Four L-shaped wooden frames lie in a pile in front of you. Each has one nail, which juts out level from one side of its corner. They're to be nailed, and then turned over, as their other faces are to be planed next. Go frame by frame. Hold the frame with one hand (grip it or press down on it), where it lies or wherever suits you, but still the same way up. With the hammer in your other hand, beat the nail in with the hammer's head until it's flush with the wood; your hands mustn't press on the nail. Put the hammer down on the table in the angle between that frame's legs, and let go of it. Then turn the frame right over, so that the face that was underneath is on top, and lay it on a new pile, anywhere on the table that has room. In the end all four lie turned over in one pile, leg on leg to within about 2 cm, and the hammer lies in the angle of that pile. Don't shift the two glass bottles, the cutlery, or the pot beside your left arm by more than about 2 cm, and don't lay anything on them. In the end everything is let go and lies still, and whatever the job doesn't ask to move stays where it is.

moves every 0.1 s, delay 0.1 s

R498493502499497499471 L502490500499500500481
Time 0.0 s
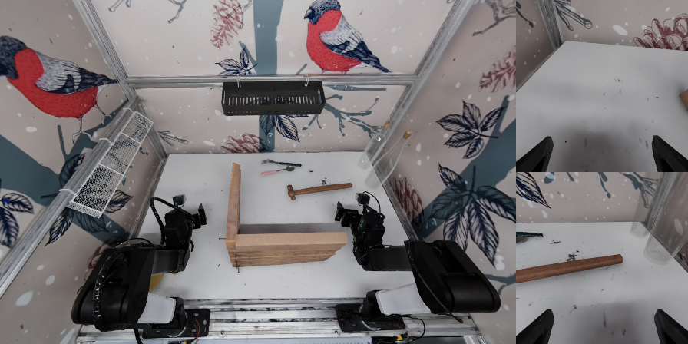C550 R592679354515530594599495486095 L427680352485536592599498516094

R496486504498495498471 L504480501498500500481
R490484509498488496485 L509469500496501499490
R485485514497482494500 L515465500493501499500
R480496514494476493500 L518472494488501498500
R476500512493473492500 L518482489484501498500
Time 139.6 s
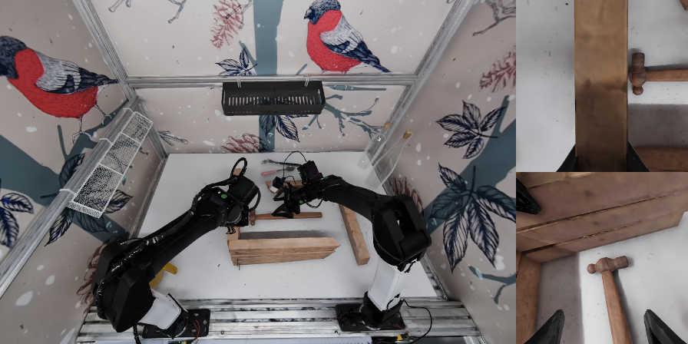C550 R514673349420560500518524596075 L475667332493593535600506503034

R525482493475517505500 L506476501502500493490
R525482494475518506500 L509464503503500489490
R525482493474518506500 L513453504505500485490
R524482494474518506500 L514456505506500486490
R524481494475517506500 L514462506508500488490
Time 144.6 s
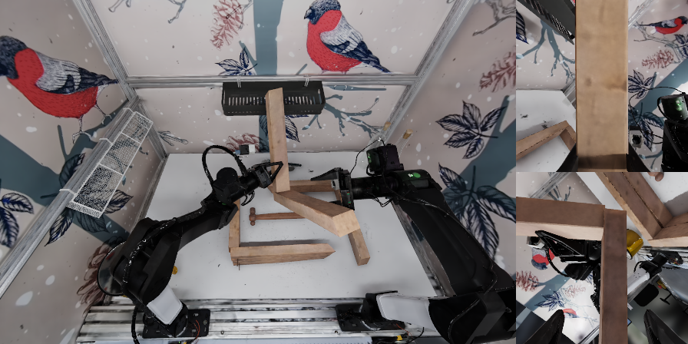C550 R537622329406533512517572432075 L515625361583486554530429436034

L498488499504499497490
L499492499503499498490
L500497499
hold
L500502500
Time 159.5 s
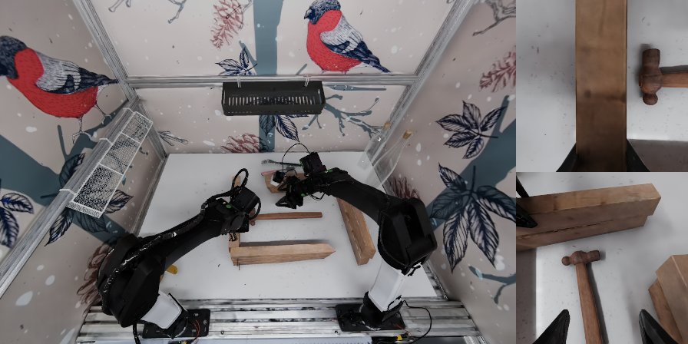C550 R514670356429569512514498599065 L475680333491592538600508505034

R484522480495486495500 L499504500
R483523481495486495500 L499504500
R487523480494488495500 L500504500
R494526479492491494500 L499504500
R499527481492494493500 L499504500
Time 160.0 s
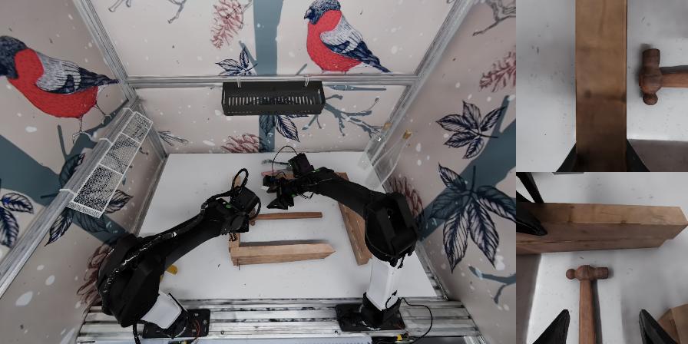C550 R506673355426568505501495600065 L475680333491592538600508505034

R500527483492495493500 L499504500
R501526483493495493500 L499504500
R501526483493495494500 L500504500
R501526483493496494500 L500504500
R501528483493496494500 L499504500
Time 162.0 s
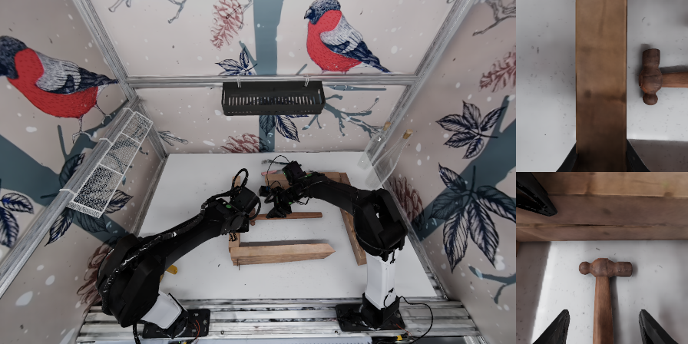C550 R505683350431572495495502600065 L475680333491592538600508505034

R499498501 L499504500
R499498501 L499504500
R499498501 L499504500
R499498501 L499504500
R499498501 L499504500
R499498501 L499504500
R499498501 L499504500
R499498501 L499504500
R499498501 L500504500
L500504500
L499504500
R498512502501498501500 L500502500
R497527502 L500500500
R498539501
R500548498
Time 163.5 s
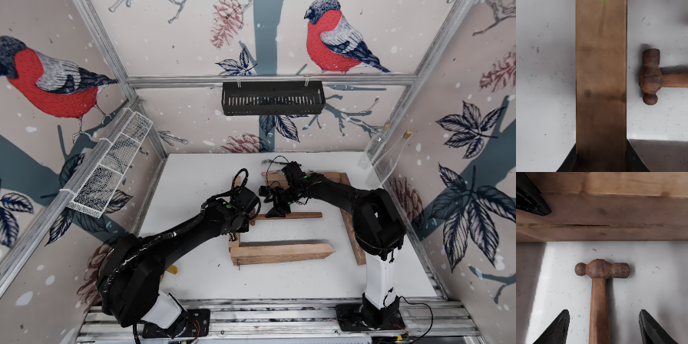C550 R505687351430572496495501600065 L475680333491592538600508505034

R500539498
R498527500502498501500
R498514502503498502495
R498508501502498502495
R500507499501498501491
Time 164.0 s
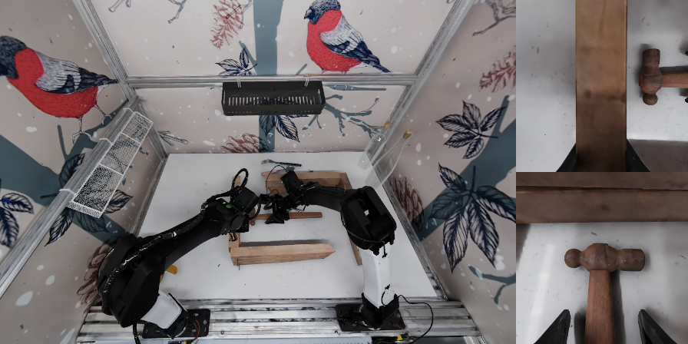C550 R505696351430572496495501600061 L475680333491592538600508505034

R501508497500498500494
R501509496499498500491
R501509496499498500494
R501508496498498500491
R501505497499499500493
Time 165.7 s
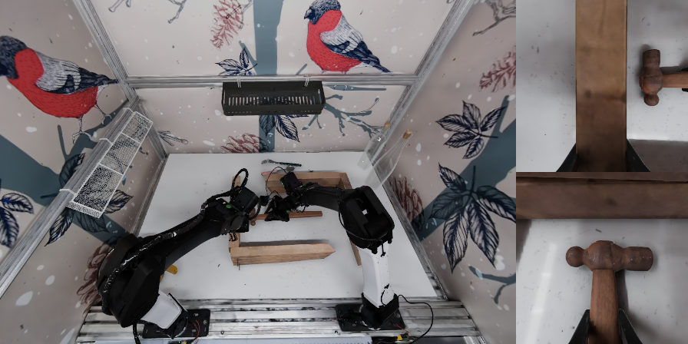C550 R505698349432573491493506600024 L475680333491592538600508505034

R498461505504500502490
R495463508507500504490
R494464510508500505490
R501452507508501505490
R508440503508501505490
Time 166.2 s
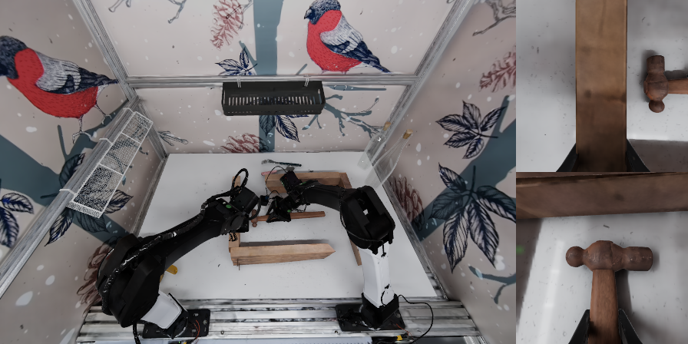C550 R507696347434575489494510599024 L475680333491592538600508505034

R508442503508501505490
R514447496507501504490
R521457489504501503490
R520467487503501502490
R516463482503501501490
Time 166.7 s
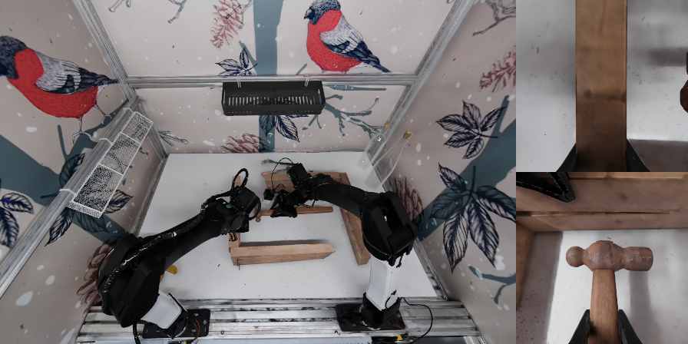C550 R513681344433574493495505600024 L475680333491592538600508505034

R509459479503501501490
R507457477503502501490
R506455473503502502490
R506456469502501502490
R506460469
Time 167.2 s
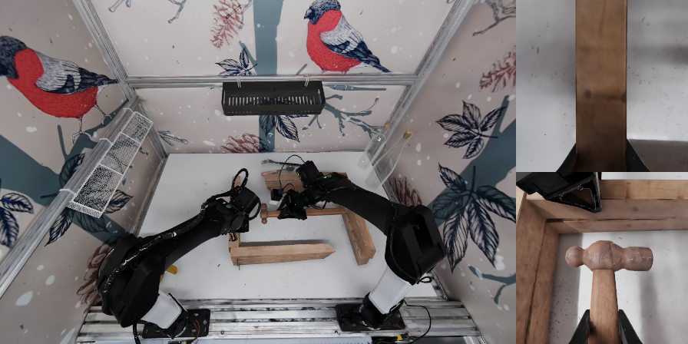C550 R516669337434575496496503600024 L475680333491592538600508505034

R504464467501501503490
R502467465500501503490
R499472461500501503490
R496473461500500504490
R492477460500500504490
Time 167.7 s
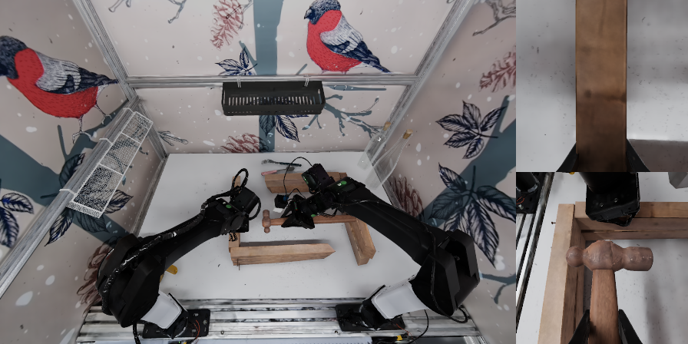C550 R517658321433574494495503600024 L475680333491592538600508505034

R490480461500500504490
R486484462501500503490
R484487464501500503490
R481489468502500504490
R478490471502501504490
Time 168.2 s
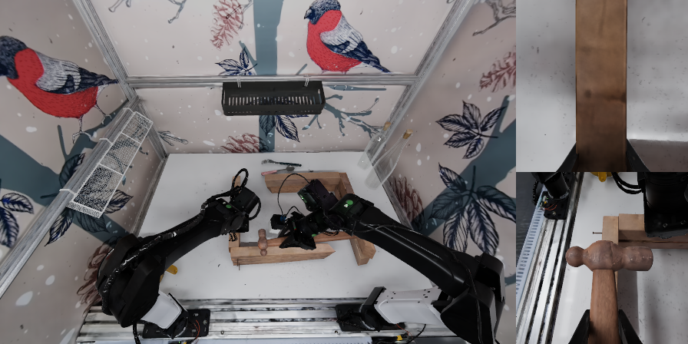C550 R513656302435575488490507599024 L475680333491592538600508505034

R476492473503501505490
R474492474503502505490
R472494475503502506490
R470494477503502506490
R467496479503501507490
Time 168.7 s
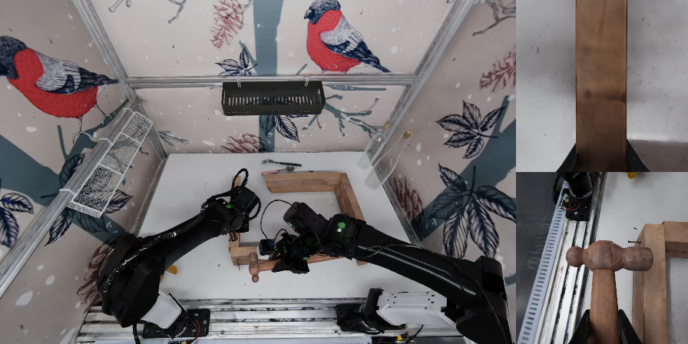C550 R507659288438577483485510598024 L475680333491592538600508505034

R465498481503500508490
R462504485503499508490 L499503497498500500490
R460510487502498507490 L498506494497501501490
R462514491502498507490 L496512487493501502490
R465514494502498509490 L494516482490501503490
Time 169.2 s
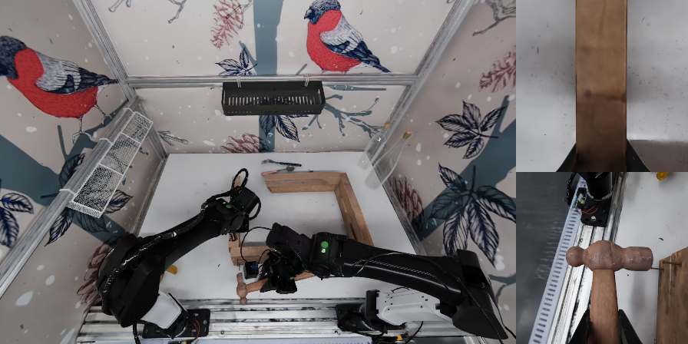C550 R497666277442578477478512597024 L475680333491592538600508505034

R472506498502499510490 L493518480489501503490
R477502502503500510490 L491521475486501504490
R479497504503501511490 L489525470484502505490
R481497505503501511490 L488527467482502506490
R483498504503501509490 L488529465481502506490
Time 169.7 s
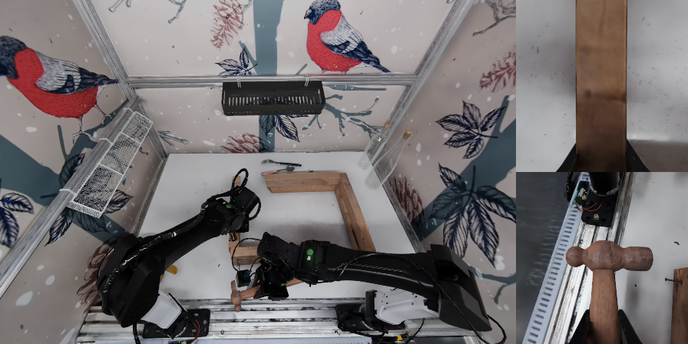C550 R494673275441577476477512596024 L475680333491592538600508505034

R484497504503501509490 L487531462480502506490
R484494504503501509490 L486531462479502506490
R484495504503501509490 L486531462479502506490
R484496504503501509490 L486531462479502506490
R484498504503501508490 L487531462479502506490
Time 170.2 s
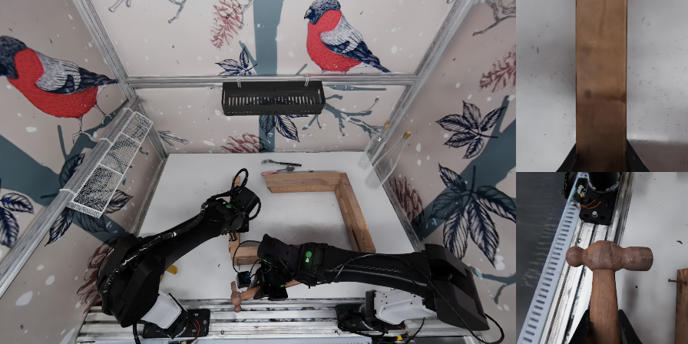C550 R494676275441577476477512597024 L475680333491592538600507505034

R485497504502501508490 L487531462479502506490
R485494504502501508490 L487531462480502506490
R485491504503501508490 L487531462480502506490
R485490504503501508490 L486531462479502506490
R485490504503501508490 L486531462479502506490
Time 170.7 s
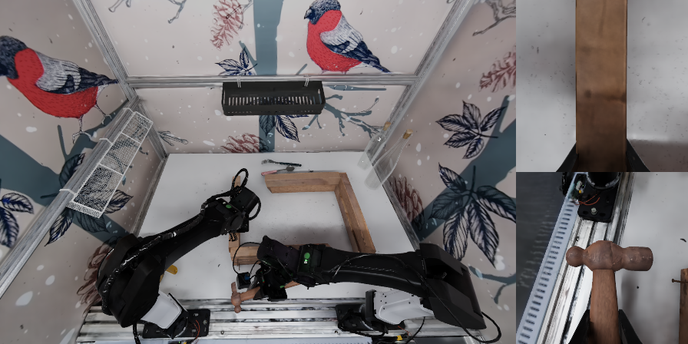C550 R494678275441577476477512596024 L475680333491592538600507505034

R485490504503501508490 L486531462479502506490
R486491504502501508490 L487531462479502506490
R489492504502501506490 L487531462480502506490
R493495503501501504490 L487531462479502506490
R496497502 L487531462479502506490
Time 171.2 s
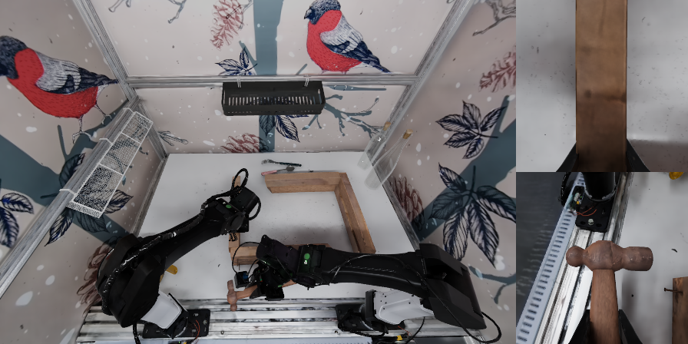C550 R490676276436574478477509597024 L475680333491592538600507505034

R498499501 L486531462479502506490
L487531462480502506490
L487531462480502506490
L487531462479502506490
L486531462479501506490
R505506499506503495490 L486531462480502506490
R510512499512506490490 L486531462480502506490
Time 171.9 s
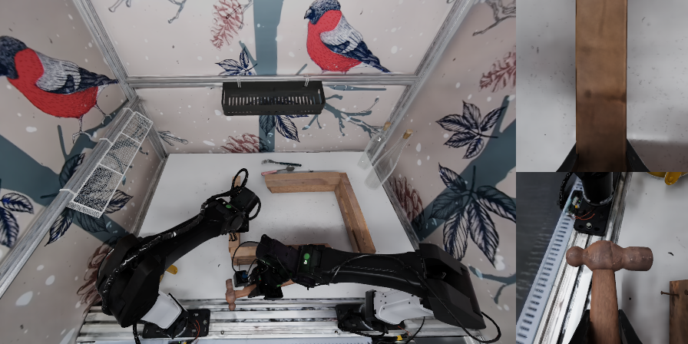C550 R490676276436574480478507597024 L475680333491592538600507505034

R513513514515512488490 L486531462479502506490
R515512532516517488490 L486531462479502506490
R518504546504516495490 L486531462479502506490
R519496550492511501490 L487531462479502506490
R516492551491513504490 L487531462479502506490
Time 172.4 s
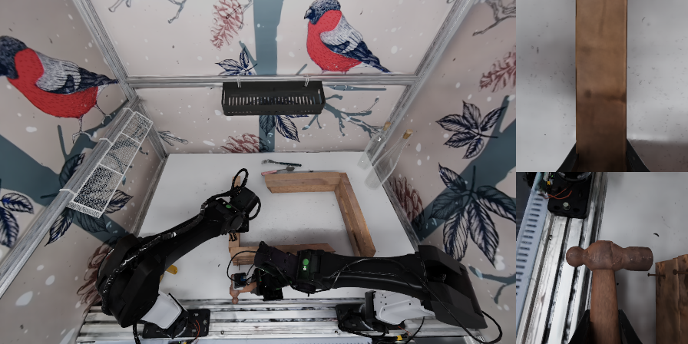C550 R494679286441581496493500600024 L475680333491592538600507505034

R511490542493513505490 L487531462480502506490
R504491522496509503490 L486531460479502507490
R500491506496504503490 L486531460479502507490
R497491492496499503490 L485531460479502507490
R496490480495494503490 L484531460479501507490
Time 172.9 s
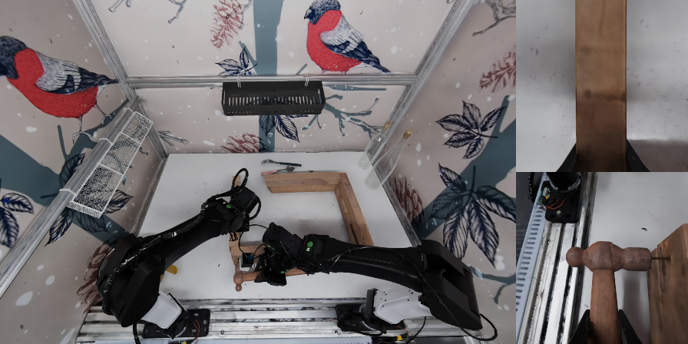C550 R495678287437577485492512599024 L475680334492592538600507505034

R490489469500488505490 L484531460479501507490
R484488460504484507490 L484531460479501507490
R490496468510490501490 L484531460479501507490
R499505485515498495490 L484531460479501507490
R507508516518510492490 L484531460479502507490
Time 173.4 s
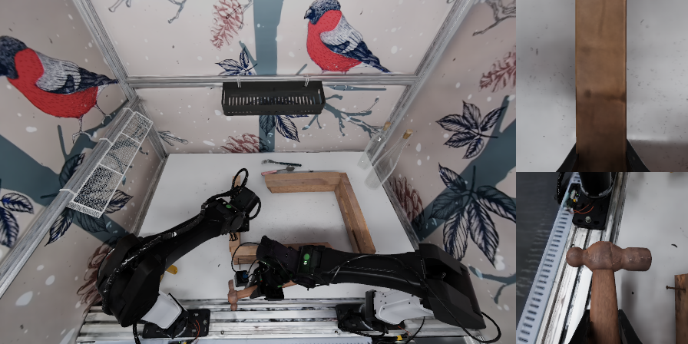C550 R491678274439577481478507597024 L475680334492592538600507505034

R511508539519518491490 L484531460479501507490
R515501549506516496490 L484531460479501507490
R518495550493511501490 L484531460479501507490
R516491551491512504490 L484531460479501507490
R511489543493513505490 L484531460479502507490
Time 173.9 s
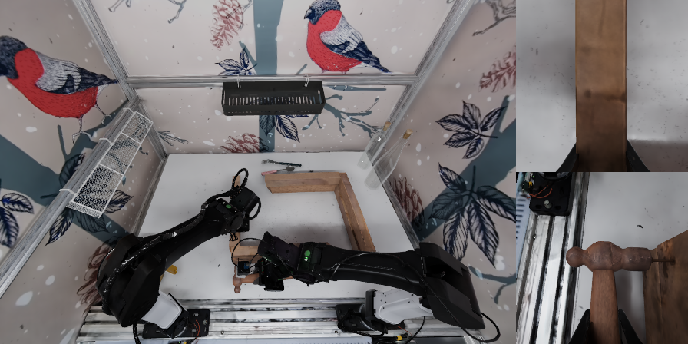C550 R495679288440579491493505600024 L475680334492592539600507505034

R503490520496508504490 L484531459478502507490
R498490505496503504490 L484531459478502507490
R496489491496498504490 L484531459478502507490
R495489479495493504490 L484531459478502507490
R488487468499488506490 L484531459478502507490
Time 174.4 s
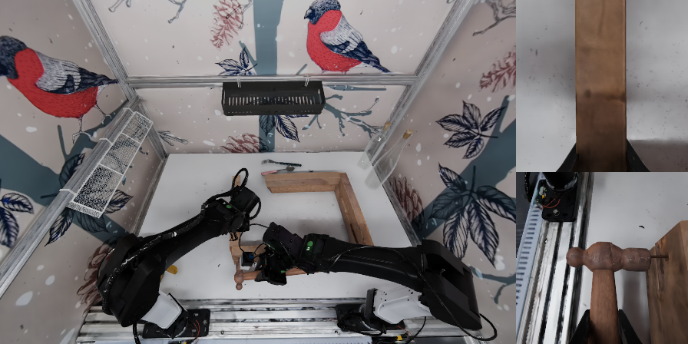C550 R495678287438577486493512599024 L475680334492592539600507505034

R483486459504483507490 L484531459478502507490
R489495468509489501490 L484531459478502507490
R499504485514498495490 L484531459478502507490
R505507516518510492490 L484531459478502507490
R509506538519518492490 L484531459478502507490
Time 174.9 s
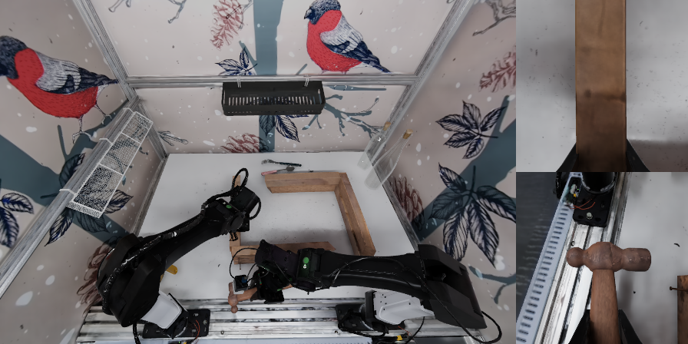C550 R491679275441579485480503598024 L475680334492592539600507505034

R514500549506516497490 L485531459478502507490
R517493550493511502490 L485531458478502507490
R516490551491512505490 L485531459478502507490
R511489542493513505490 L484531459478502507490
R503489519496508504490 L483531458478502507490
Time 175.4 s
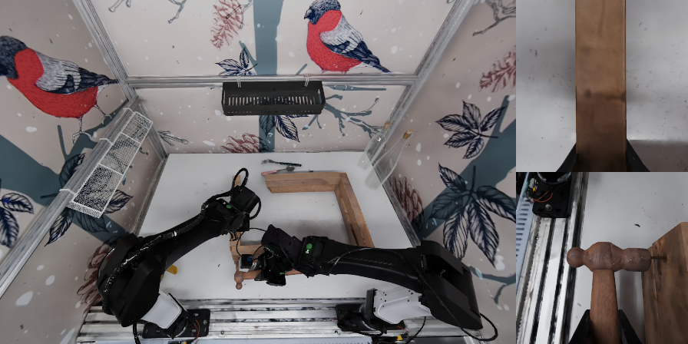C550 R495679289439578489493509599024 L475680334492592539600506505034

R499489504496503504490 L483531458478502507490
R496489490496498504490 L484531458477502507490
R495489478494493504490 L484531458477502508490
R489487468499487506490 L484531457477502507490
R483486459504483507490 L484531458477502507490
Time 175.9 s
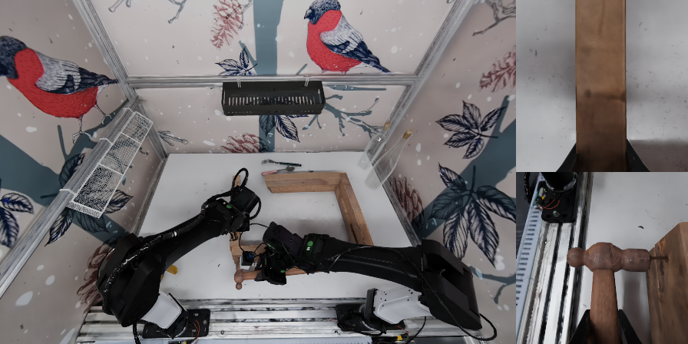C550 R495678286438577484491513599024 L475680334492592539600506505034

R490495468510489501490 L483531458478502507490
R499503484515498495490 L484531458478502507490
R506506516518510492490 L484531457477502507490
R510506539519518492490 L484531458477502507490
R514499549506516497490 L484531458477502508490
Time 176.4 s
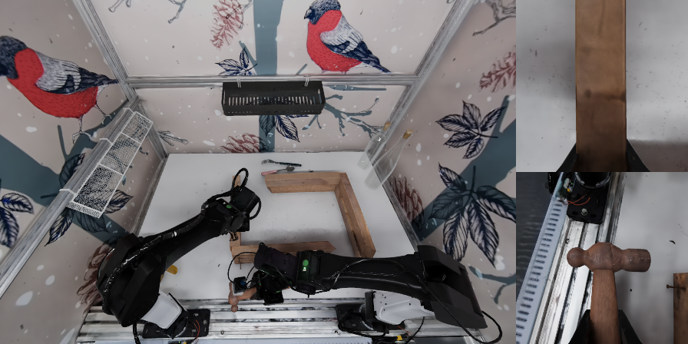C550 R492679277441580489483501598024 L475680334492592539600506505034

R517493551493511502490 L484531457478502507490
R516490551491512505490 L484531457477502507490
R511488542493513506490 L483531458477502507490
R503489519496507504490 L483531457477502508490
R498488503496503504490 L484531457477503508490
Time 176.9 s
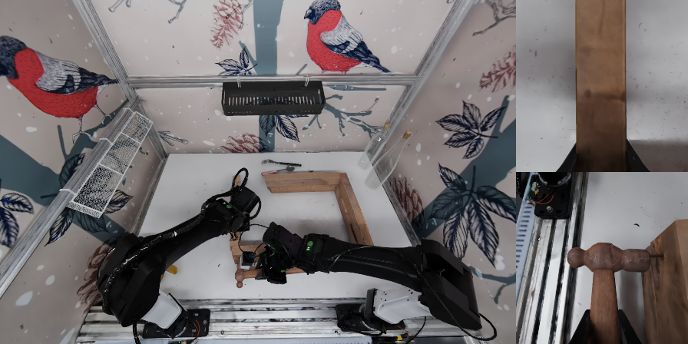C550 R496679289438578488494511599024 L475680335492592540600506505034

R495488490496498504490 L484531457477503508490
R494487478494493504490 L483531457477502508490
R488486468499488506490 L483531457477502508490
R482485458504483508490 L482531457477502508490
R488493468510489502490 L482531457477502508490
